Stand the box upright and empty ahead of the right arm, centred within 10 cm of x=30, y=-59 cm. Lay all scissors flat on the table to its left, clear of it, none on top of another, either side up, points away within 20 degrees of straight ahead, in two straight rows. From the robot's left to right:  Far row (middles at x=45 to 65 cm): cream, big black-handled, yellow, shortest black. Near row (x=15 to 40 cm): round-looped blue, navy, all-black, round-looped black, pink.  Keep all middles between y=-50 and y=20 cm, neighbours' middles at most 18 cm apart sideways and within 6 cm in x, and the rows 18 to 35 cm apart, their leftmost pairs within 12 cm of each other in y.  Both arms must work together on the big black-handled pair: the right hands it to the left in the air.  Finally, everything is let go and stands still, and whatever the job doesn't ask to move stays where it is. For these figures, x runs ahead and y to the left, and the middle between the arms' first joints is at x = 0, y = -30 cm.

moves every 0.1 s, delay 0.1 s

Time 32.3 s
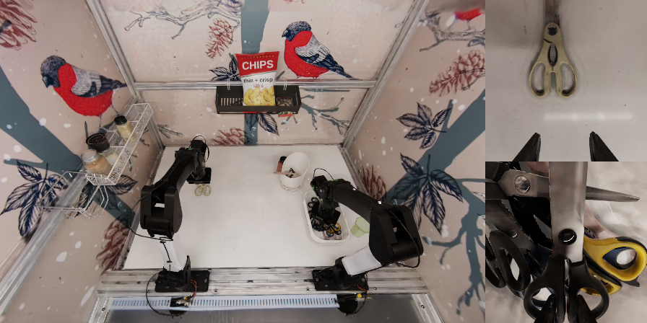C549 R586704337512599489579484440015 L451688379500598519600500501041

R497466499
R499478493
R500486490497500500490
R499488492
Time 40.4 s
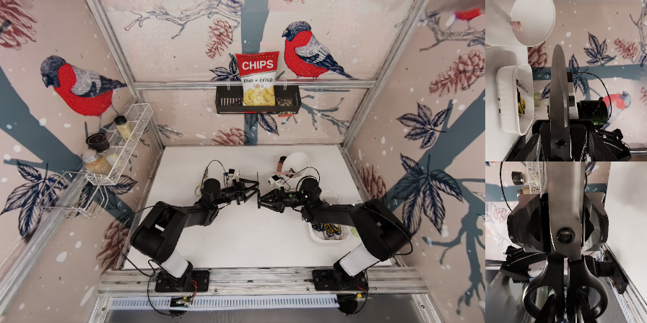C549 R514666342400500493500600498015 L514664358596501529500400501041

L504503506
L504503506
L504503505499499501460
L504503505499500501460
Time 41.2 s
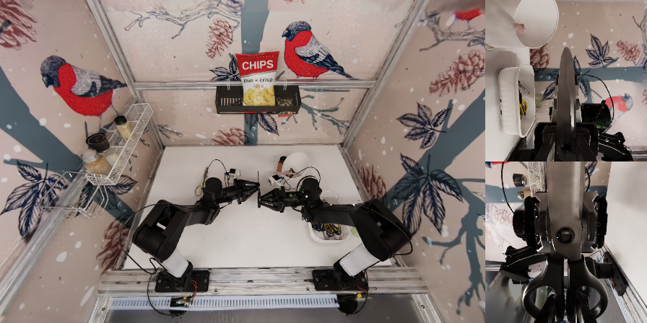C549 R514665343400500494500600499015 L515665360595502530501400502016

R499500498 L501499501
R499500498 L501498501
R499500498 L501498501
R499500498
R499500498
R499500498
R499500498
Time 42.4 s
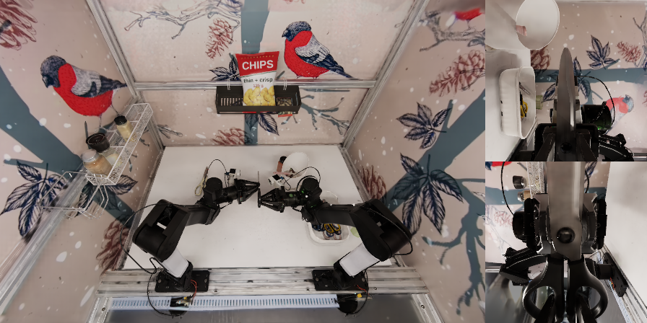C549 R514666344400500495500600498015 L515665360595502531502400502016

R499500497 L500498500
R499499497500498500514 L501498499
R499500497500498500511 L500498499
R499499497500498500509 L500498500
R502499502 L496498502
R502499503 L495498503
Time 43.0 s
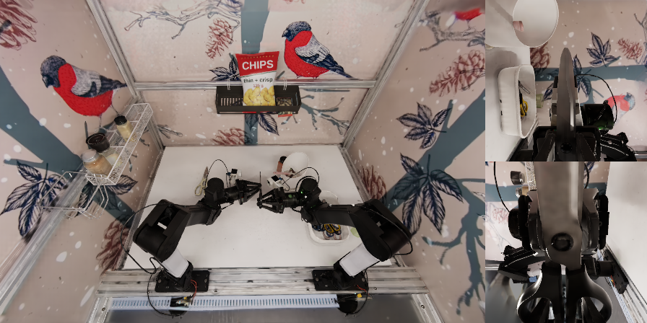C549 R513666342400501492501600498026 L517665359596502530502400501016

R502499503 L497498502
R502499503 L497498502
R502499503 L497498502
R513499503501501499500 L497499501
R523498502
R532500500505500492500 L488501501499500503490
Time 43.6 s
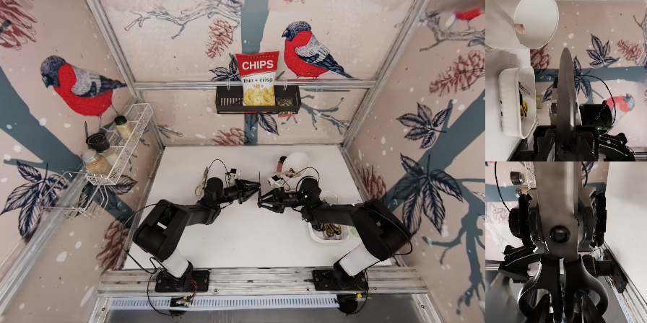C549 R515666343400501492501600497026 L516665360595502530502400501016

R537501500511500486500 L479504502499500508490
R537504499514499482500 L472511507499500516490
R536510501515498479500 L473517508500502522490
R537523499513498475506 L478527509498504527490
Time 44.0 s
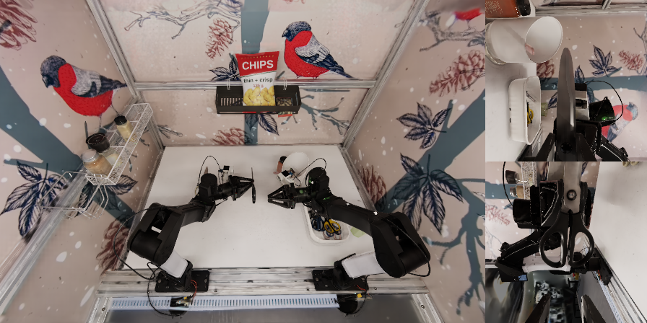C549 R525663345401511493511599507026 L508664365593508537508400500016

R541530497512497472506 L480540509495505530490
R543530497513496471500 L480547507493505531490
R544533496513495469500 L479550506492505531490
R544534493512493469500 L478554507491504532490
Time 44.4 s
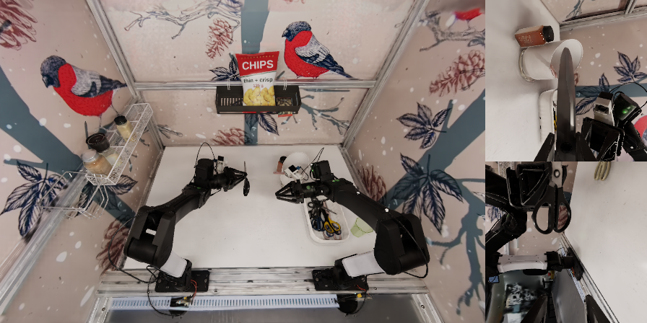C549 R534666350405531497530593519031 L501666375587529540532405497016

R541533490511491469500 L477555507490503532490
R540529492511491470500 L476553507491503532490
R540526496511490471500 L474550507492504531490
R541524498511490471500 L473548507492504531490
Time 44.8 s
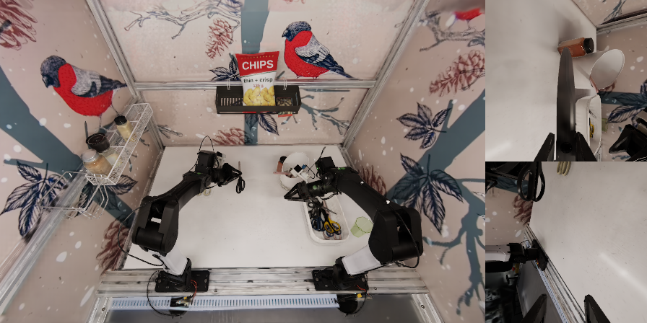C549 R545673351417555497552580531031 L494676383575553540558418500016

R542523500510490471500 L473546507491504531490
R542522500510490471500 L473545506491504531490
R542521501509490472500 L473544506491504531490
R543521502508489472500 L471544505490504531490
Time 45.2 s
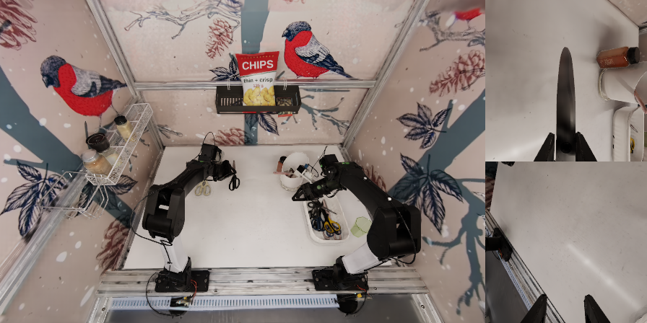C549 R555678353433574499566561544031 L487685392557572540578437501016

R543520503507489471500 L470543505490503531490
R544519503507489471500 L470541505490503531490
R544518503507489471500 L470540505489503531490
R545517503506489471500 L471541504489504531490
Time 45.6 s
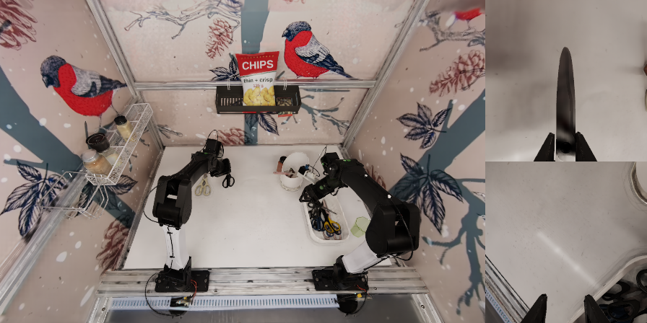C549 R565683355452588501574540555031 L479693401534586539592461503016

R546517504505488471500 L471543503488504531490
R546516506505488471500 L475548496487504529490
R544514506504489472500 L482548490488504526490
R536510505504491477500 L489539484488504520490
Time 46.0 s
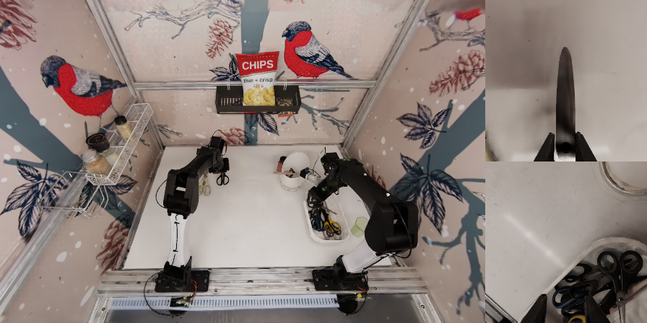C549 R575688357474597502575519564031 L472703409511593536599487505016

R533509505503492479500 L495530482490504513490
R530509504502492481500 L497522484492503508490
R528510502501493482500 L498519484493503505490
R526510501500494484500 L500521484492503504490
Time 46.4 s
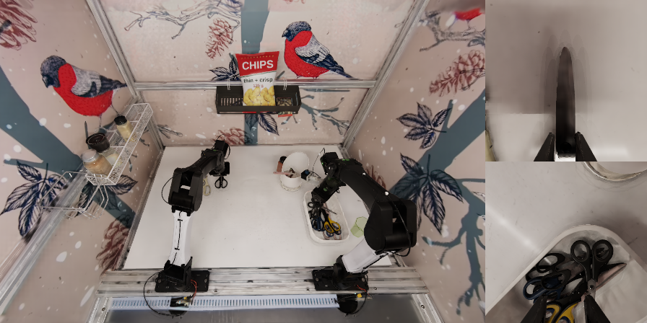C549 R582691359490599505572504569031 L470709409501594534600498504016

R521508498500495487500 L500522482491503504490
R518509496499496489500 L500523480491503504490
R516510495498497491500 L501522480491504503490
R515510496498497491500 L501522480491504503490
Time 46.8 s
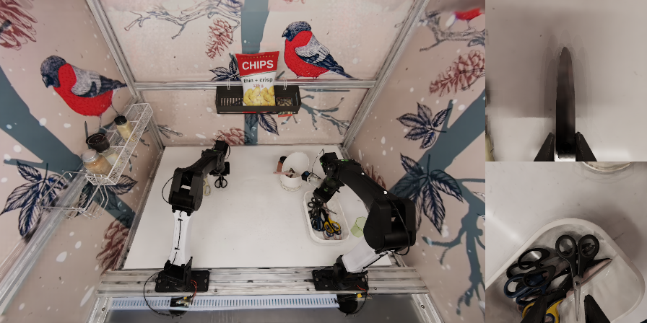C549 R586692361498600507569496572031 L469710410500594535600499505016

R515511496498497492500 L501523479491503503490
R515512495498497492500 L501523479490503503490
R513510494497498493500 L501523478490503503490
R512507494498499493500 L501522478490503503490
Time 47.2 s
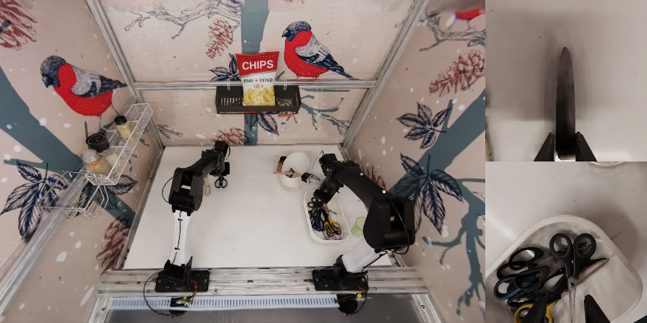C549 R587694361501600507568494573031 L469710410500594535600499504016

R511505494498499494500 L501521479490503503490
R510504494498499495500 L501521478490503503490
R509504493497499495500 L501521478490503503490
R509503493497499495500 L501519479491503503490
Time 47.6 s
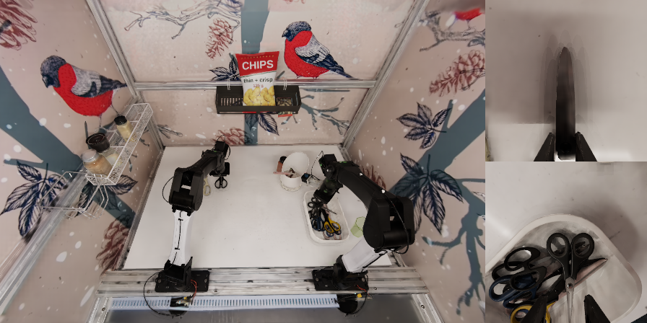C549 R588695361503600508567492573031 L469711409499594534600499504016

R508503493497499496500 L501514484493502502523
R506502494498500497500 L500506491496501501523
R504501495 L499501496498501500519
R501500497 L502502496
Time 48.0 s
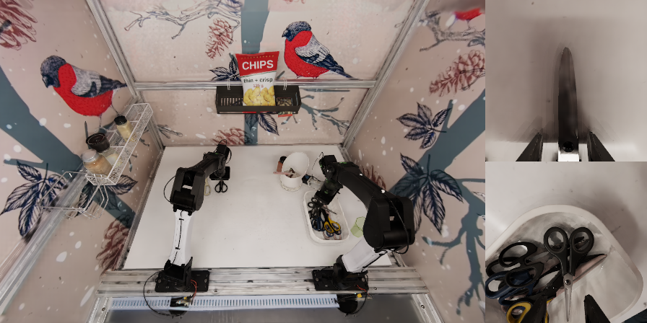C549 R589696360506600506567491574031 L469715406496596529600503502037

R500499498 L502501497
L502501497
L502501498
L502501498
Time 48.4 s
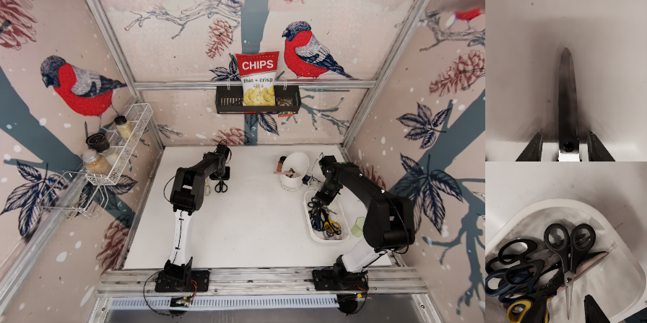C549 R590696360507600505567491574031 L469715406496596529600503502037

L502501498
L502501498
L502501498
L502501498
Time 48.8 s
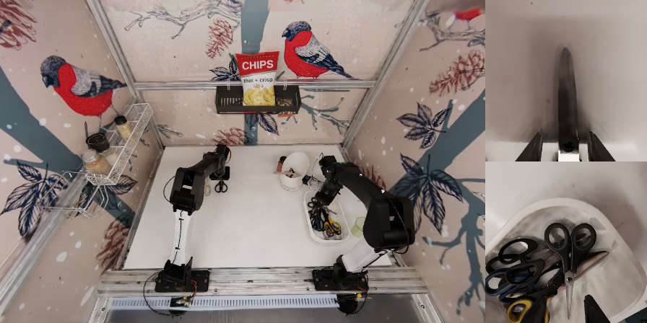C549 R590696360507600505567492574031 L469715405497596529600502502037

L501501498
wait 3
R503510504501500501500 L501494499
R505522508502500501500 L501487500
R507531508 L501474500
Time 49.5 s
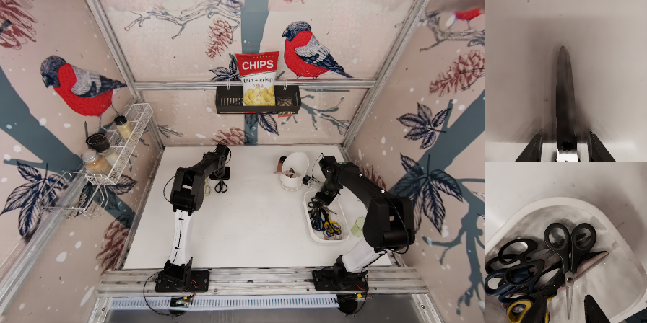C549 R590697359507600505567492574031 L470715405499596528600501501037

R505536509 L499461505
R503532509 L494450506504499502500
R501527510502498501500 L489443505505498502500
R500519510 L479447494505498502500
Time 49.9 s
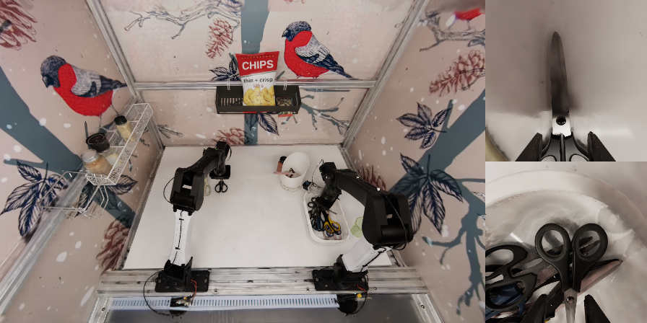C549 R593706359507600504568492573031 L471710402500598521600500500037

R499516508 L471447487506498502500
R499512505500499501500 L464451482507498501500
R499509504 L460459480507498502500
R499507504 L460467479507498502500
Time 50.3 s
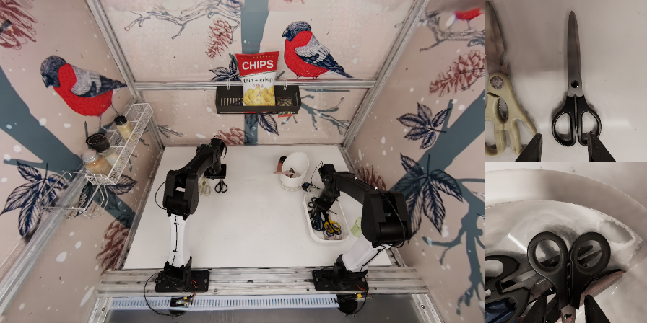C549 R593709360507600505567491574031 L465700395500598518600500500037

R499506505 L463471480507499502500
R499505505 L464471481508500502500
R499504504 L464469483508500502500
R499502503501500501469 L464469482508500502500
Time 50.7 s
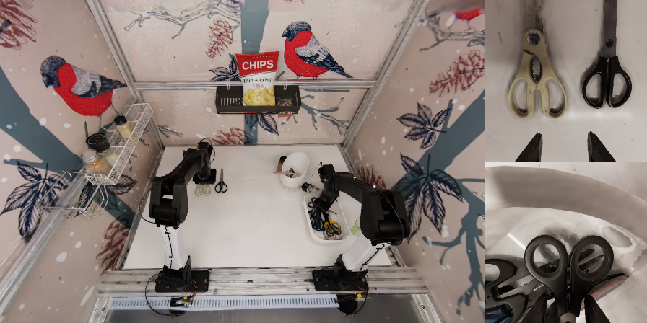C549 R593711360507600504567492574031 L454697383501599515600499500037

R499500503501500501469 L464470481508500502500
R500500502500500500480 L464472479507500503500
R500500502500500500480 L463473478507500503500
R500499502501500500480 L463474478507500503500
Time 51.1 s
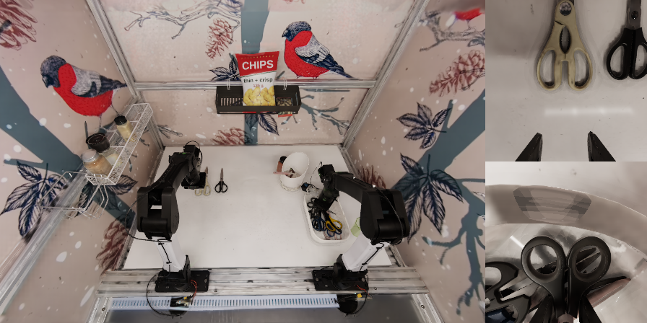C549 R592711360506600505567492574021 L445692374502599515600498501037

L463475477506500503500
R500490498499500500490 L466476479506500503500
R500481495498500500490 L470478481505501504500
R500470494 L479482489505501504500
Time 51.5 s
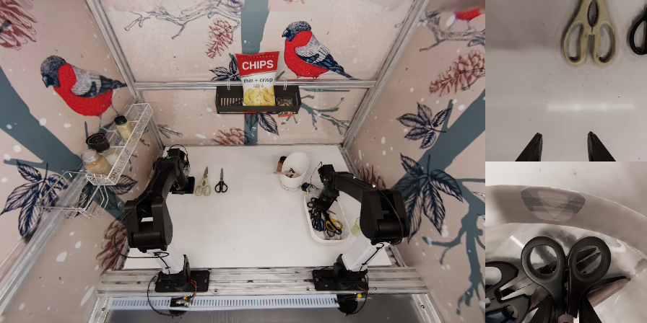C549 R592710360506600504567493574021 L435688365503599515600497501037

R499464493 L486485497506501504500
R499463492 L491488503506501504500
R499471491 L492488504507500504500
R499475491 L491487505507499504500
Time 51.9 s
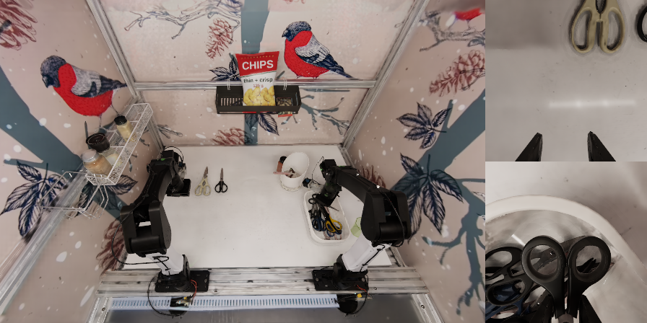C549 R592703361506600504567493574021 L432687362503599514600497500037

R499479491 L491487506507498504500
R499478494 L492488506507499504500
R499479495501500500490 L493492505505499504500
R499481494 L494496505503499503500
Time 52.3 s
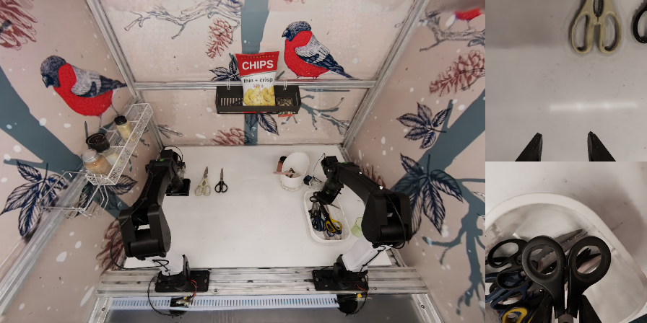C549 R592699361506600503567493574021 L432685362502598517600498499037

R499481494 L495500504
R499480495 L497501502
R499479496502500500490 L498501502
R499483495
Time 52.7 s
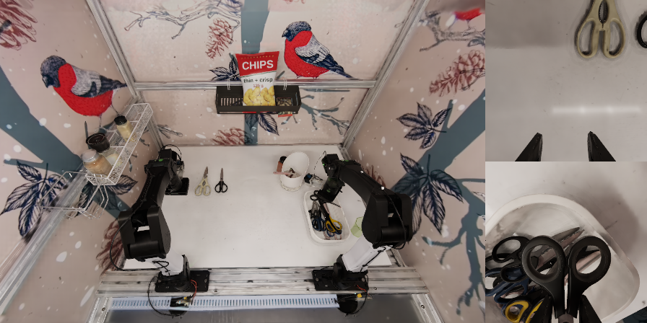C549 R592696362506600504567493574021 L431684363500598519600500500037

R499486494
R499488494
R499489495
R499489495
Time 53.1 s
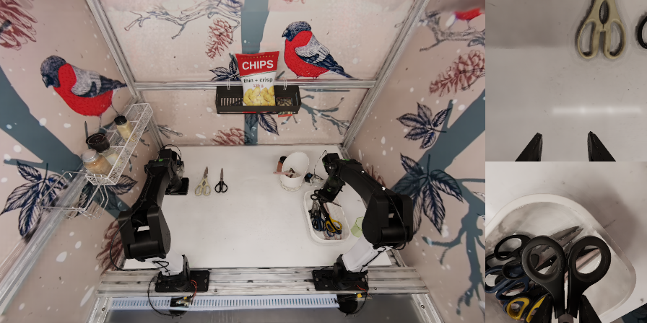C549 R592695361506600504567493574021 L431684363500598520600500500037

R499490496
R500494497
R500498498
hold
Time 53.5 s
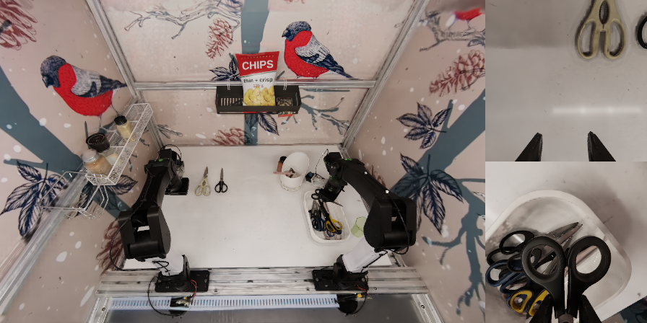C549 R592692360506600505567492574021 L431684363500598520600500500037

hold
hold
hold
hold
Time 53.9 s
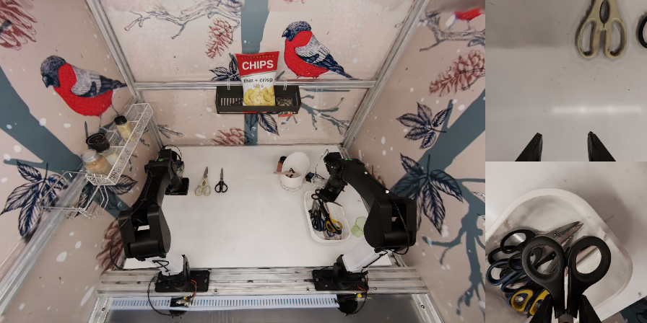C549 R592692360506600505567492574021 L430684363500598519600500500037

hold
R492501496499492499490
R485502491498485499490
R478502487498478499490
R477502482497475499490
R478503480496474499490
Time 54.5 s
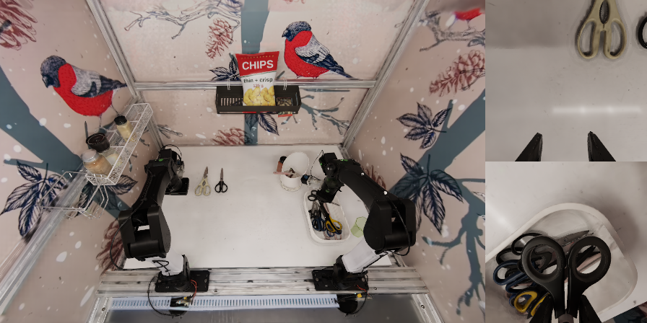C549 R587691359506600506556492582021 L430684363500598519600500500037

R479504480495474498490
R479505479495473498490
R479506478495473498490
R479505478495473499490
